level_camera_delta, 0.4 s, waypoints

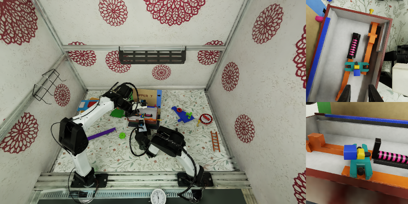R -74 803 477, -8 10 99, 100 -4 9, 29. L -102 697 484, 51 85 15, 11 10 -99, 23. Camera 879, 0 77 64, 100 0 0

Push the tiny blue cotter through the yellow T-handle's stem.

R506510483497500498501 L500500500500500500499
